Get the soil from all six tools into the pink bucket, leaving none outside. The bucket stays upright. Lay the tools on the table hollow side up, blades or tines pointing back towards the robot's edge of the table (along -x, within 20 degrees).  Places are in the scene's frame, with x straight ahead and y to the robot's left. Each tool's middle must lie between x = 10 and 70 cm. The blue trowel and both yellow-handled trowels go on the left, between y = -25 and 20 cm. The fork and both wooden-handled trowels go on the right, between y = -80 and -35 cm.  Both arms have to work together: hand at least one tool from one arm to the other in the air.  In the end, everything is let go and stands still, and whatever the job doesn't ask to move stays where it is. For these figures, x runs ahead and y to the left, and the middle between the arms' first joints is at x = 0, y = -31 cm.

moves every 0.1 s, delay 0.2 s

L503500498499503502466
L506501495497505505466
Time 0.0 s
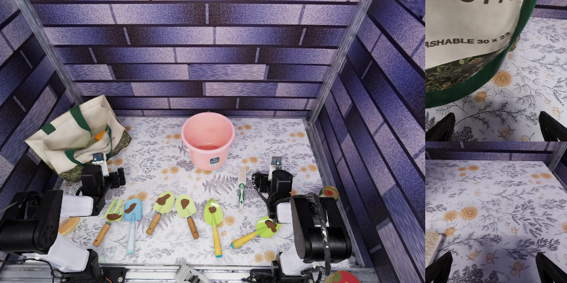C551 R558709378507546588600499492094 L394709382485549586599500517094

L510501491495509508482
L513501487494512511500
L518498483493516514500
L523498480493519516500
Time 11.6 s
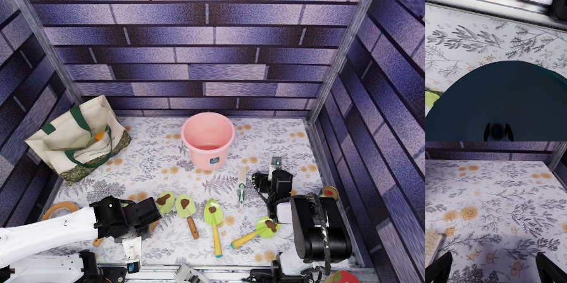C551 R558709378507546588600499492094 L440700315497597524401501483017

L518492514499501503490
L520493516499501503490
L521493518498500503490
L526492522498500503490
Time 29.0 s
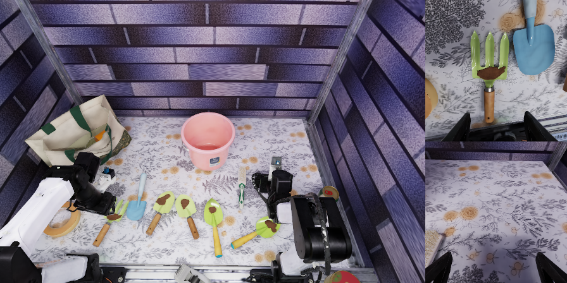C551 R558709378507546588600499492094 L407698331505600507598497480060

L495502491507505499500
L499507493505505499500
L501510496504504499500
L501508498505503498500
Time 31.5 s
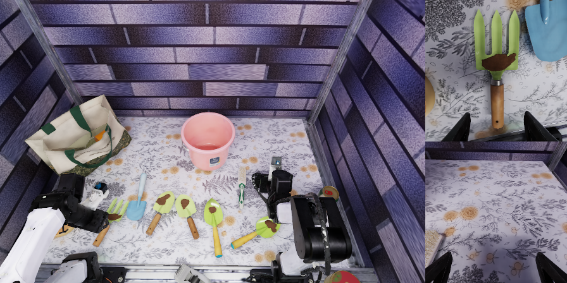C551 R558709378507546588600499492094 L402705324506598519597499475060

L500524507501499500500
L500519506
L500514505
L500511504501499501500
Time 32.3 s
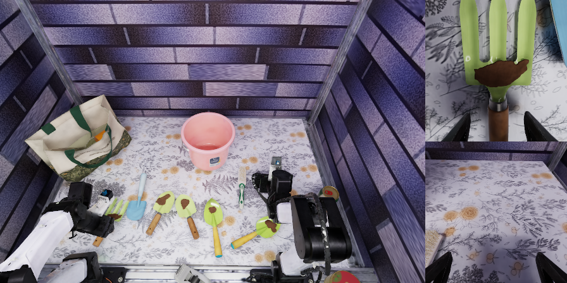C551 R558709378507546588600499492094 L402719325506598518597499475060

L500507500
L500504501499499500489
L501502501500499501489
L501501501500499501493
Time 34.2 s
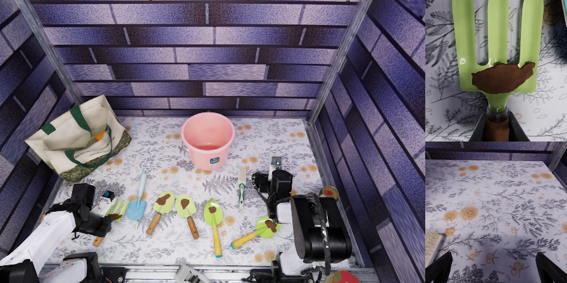C551 R558709378507546588600499492094 L403721325506598518597498476023

hold
hold
hold
hold
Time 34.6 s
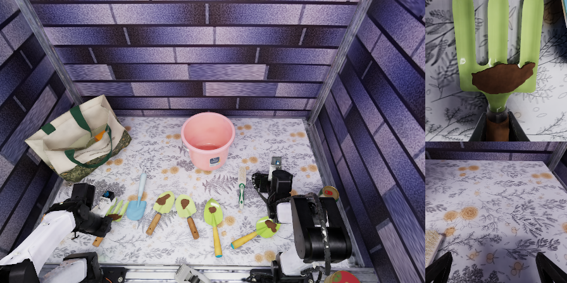C551 R558709378507546588600499492094 L403721324506598517597498476023

L500493498499500500490
L500487494497500500490
L500476494497500500490
L501469494497500500490
L501460502
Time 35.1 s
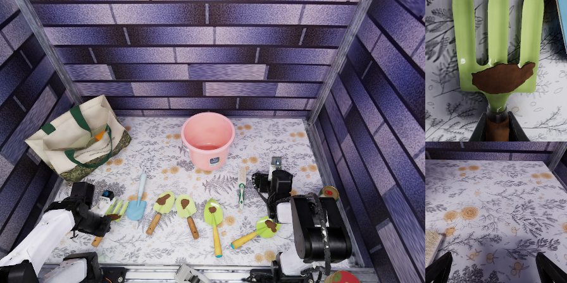C551 R558709378507546588600499492094 L403718324506599515597498476023

L502455508497500501490
L504450520497500501490
L508449526497500501490
L514452532496501500490
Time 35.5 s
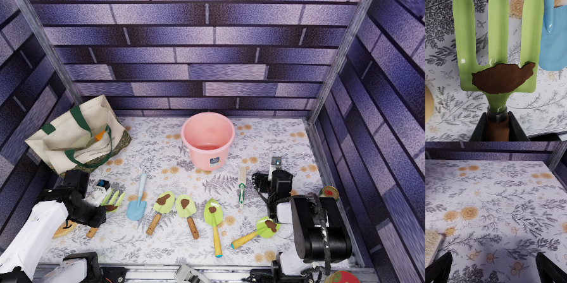C551 R558709378507546588600499492094 L403704328506598517597499476023

L519454535496501500490
L528460536496502499490
L535465536496503499490
L536475529497502499490
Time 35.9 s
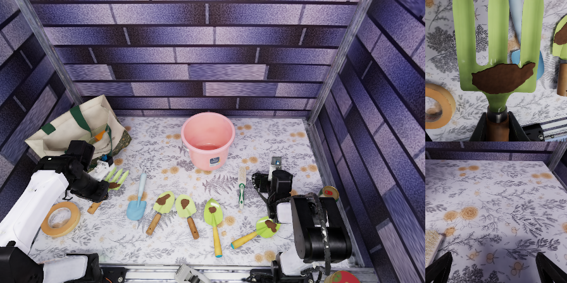C551 R558709378507546588600499492094 L409684344506598517596499470023

L533483524497501499490
L530487520498500499490
L520492514
L522493516501499499490
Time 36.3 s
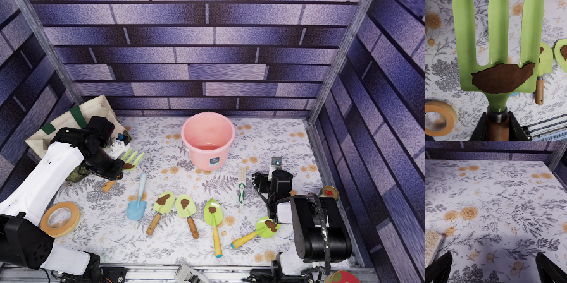C551 R558709378507546588600499492094 L422676355509598516594497465023

L525493518502499499490
L532491524503500498490
L526493520503500499490
L526495519502499500490
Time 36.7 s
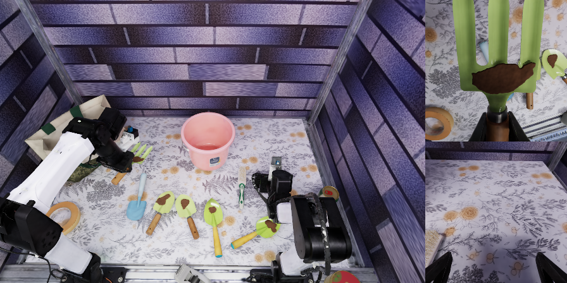C551 R558709378507546588600499492094 L430673361510598518593497463023

L529494518503499501490
L530493519503499501490
L531494513503500504490
L530494508502499507490
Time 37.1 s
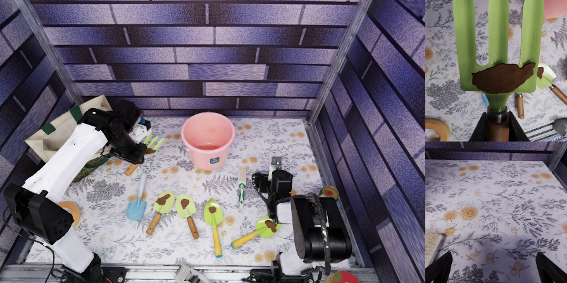C551 R558709378507546588600499492094 L441670367512597521592497461023

L532493504503500508490
L532493502503499507490
L532496503502498503490
L533497507503496500490
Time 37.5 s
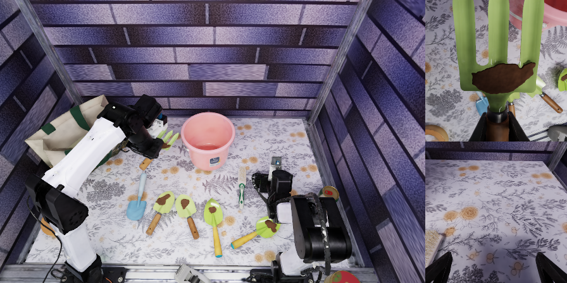C551 R558709378507546588600499492094 L451667369509597524591502458023

L525501507502496499490
L527503511502495495490
L531503515502494491490
L539502519502494487490
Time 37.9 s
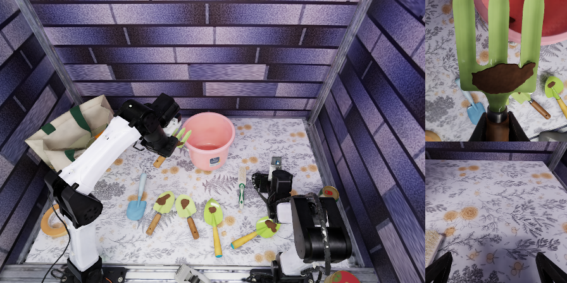C551 R558709378507546588600499492094 L462665370510596527590502458023

L545503523502494483490
L549503525502495481490
L547501525503495480490
L548498528503494478490
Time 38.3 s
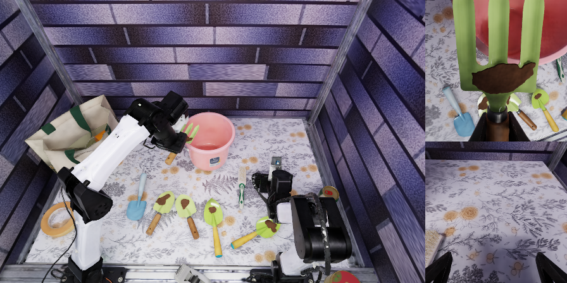C551 R558709378507546588600499492094 L473665375519594529593492463023

L549496529504493477490
L544495527504494479490
L544493528504494477490
L545489529504493475490
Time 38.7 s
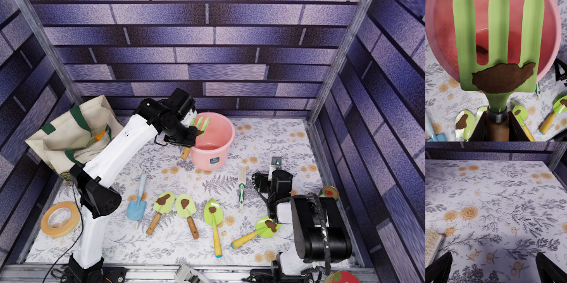C551 R558709378507546588600499492094 L484665382533589532592477469023

L538488525504494478490
L538485527504493477490
L538482528504492475490
L539478529504490472490
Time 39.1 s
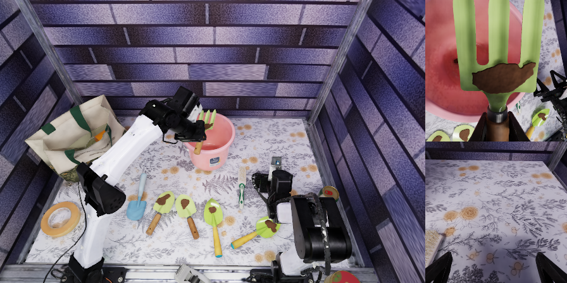C551 R558709378507546588600499492094 L493663387546581536589461475023

L539475529505489470490
L535474526504488469490
L531470523504488469490
L527457518505488468490
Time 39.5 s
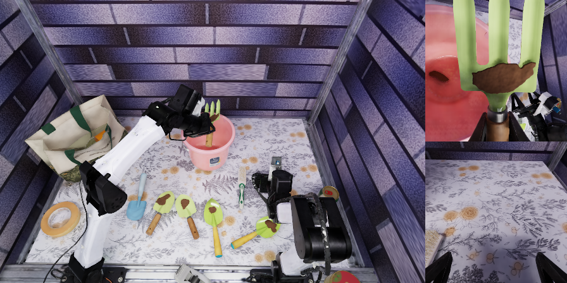C551 R558709378507546588600499492094 L502661394558570542580442485023

L524444514507487466490
L519437509508487465490
L516438507508486465490
L512442506507486465490
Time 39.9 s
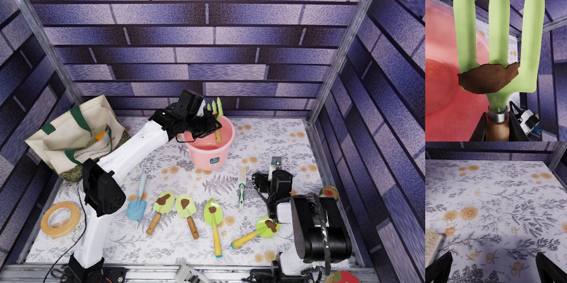C551 R558709378507546588600499492094 L507660399565557549567426498023

L509448506506485466490
L505454506505484467490
L502456505505483467490
L500459504505483467490
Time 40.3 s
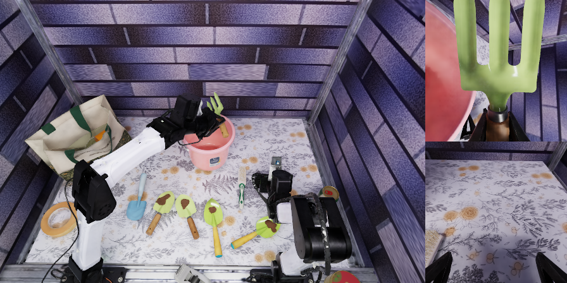C551 R558709378507546588600499492094 L509654399570542558546412508023

L497459502506483466490
L494462501505483466490
L492465499505483466490
L492468498505484469490
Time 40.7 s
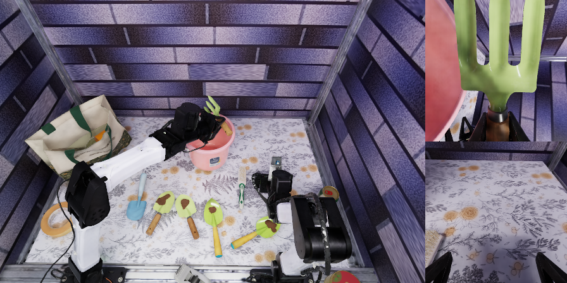C551 R558709378507546588600499492094 L509654399568531567527405517023

L492469498506487472490
L492469498506489476490
L491469497506491479490
L492467497507494483490
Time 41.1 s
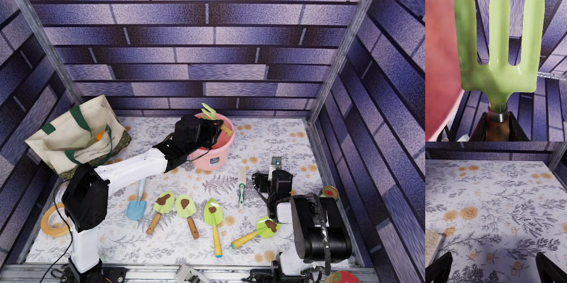C551 R558709378507546588600499492094 L508657399562520576503403523023

L493468496507494484490
L493471495507495484490
L493476494506494484490
L493477494506495485490
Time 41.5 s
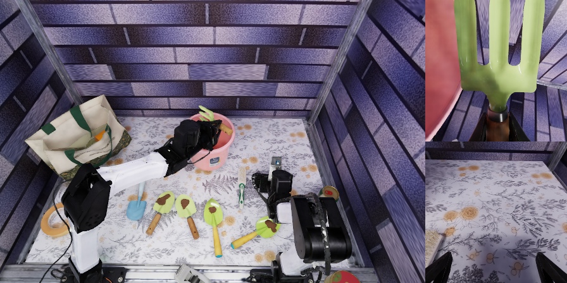C551 R558709378507546588600499492094 L506657399559514580493403523023

L494474495506496487490
L495471496507498489490
L495471496507498491490
L496473496507499492490
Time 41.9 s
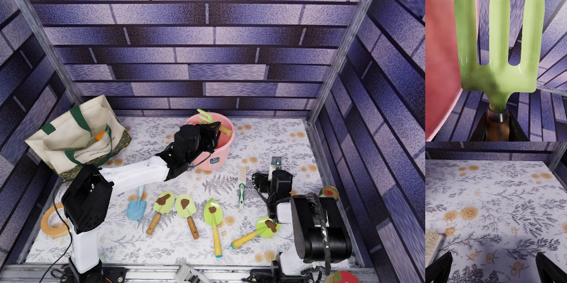C551 R558709378507546588600499492094 L506658398557512581487404524023

L496474496506499493490
L497476496506500494490
L498481497505500495490
L499489498503500497490
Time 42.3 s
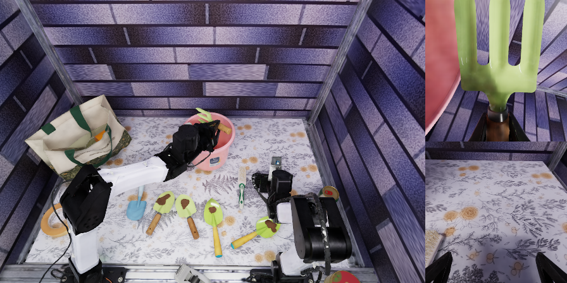C551 R558709378507546588600499492094 L505654398556507582482404520023

L501498500
L501504500
L501505501
L501505501
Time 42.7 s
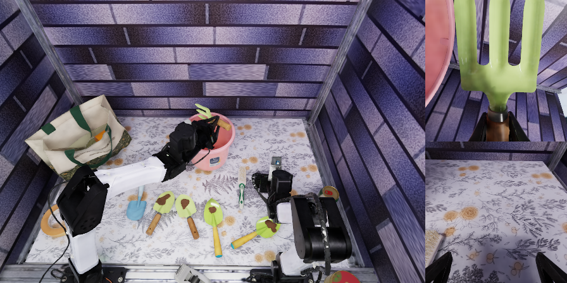C551 R558709378507546588600499492094 L504650397556502583479404517023

L501505501
L501505501
L501504501
L501504501
L501504501
L501504501
L501504501
L501504501
L501504501
L501504501
L501503501
L501503501
L501502501
hold
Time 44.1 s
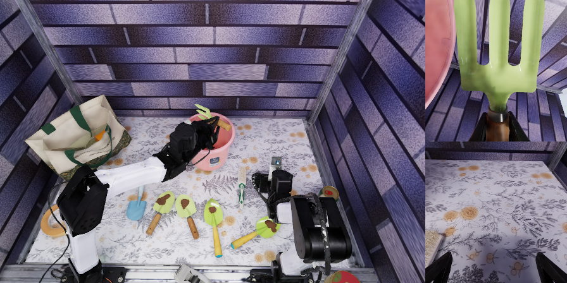C551 R558709378507546588600499492094 L505650397556503583479404518023

hold
hold
hold
L500498500
L500498500
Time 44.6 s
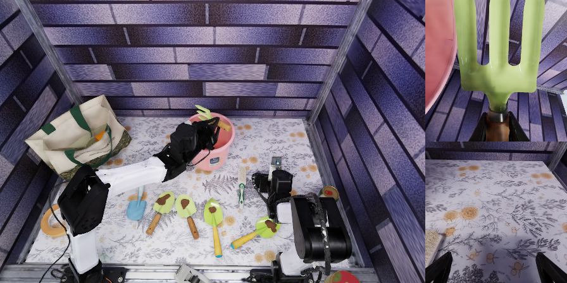C551 R558709378507546588600499492094 L505651397556504583480404518023

R495498498500501504467 L493497504499498502490
R491497496500501507467 L487496508497496504490
R483493493501502513481 L479492512496492506490
R478489490501503517500 L472488513495488507490
R469484486502503522500 L461473513498483505490
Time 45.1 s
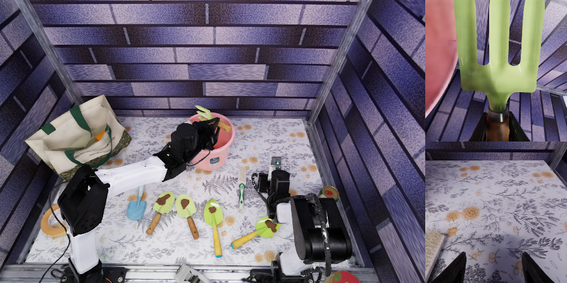C551 R555708377505546589600503492061 L504652398555508583483404521023

R465481483502503525500 L455459510501479504490
R462478481503503527500 L451445501505476501490
R464476481503504527500 L448435494509474500490
R467478482502504526500 L450440486511474499490
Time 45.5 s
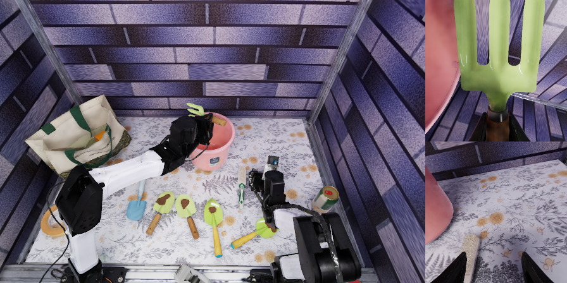C551 R542699374493540592597526496061 L496648402541513590485403521023

R471479483501505525500 L453450481511474500490
R481486487500505520500 L463464481508479500490
R483484488500505519500 L466475477508481499490
R481481488501505520500 L464481474509482498490
